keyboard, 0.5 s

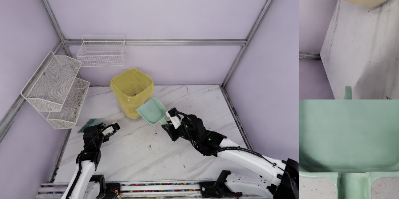R 92 679 389, -65 48 59, 71 10 70, 24. L -253 751 426, -4 43 90, 39 84 -38, 8. Camera 893, 1 77 63, 100 -1 0

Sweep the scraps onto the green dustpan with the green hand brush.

R> d6 f60 k3 q5 l8 x24 L> x8
